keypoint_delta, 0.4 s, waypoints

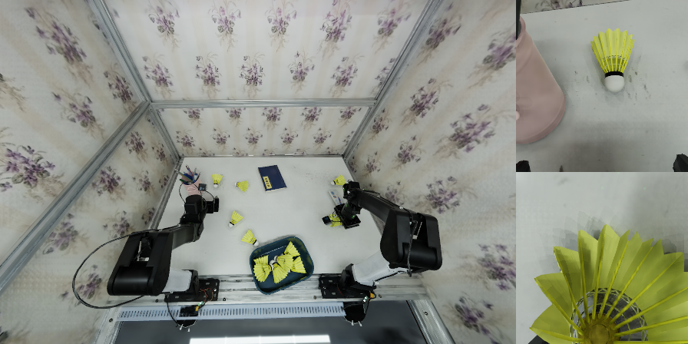R 424 766 332, 14 99 2, -21 1 98, 58. L -255 713 433, -4 47 88, 100 9 -1, 89. Camera 791, 1 76 65, 100 -1 0

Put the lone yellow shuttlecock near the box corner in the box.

R501504498496501495496501504 L500500500
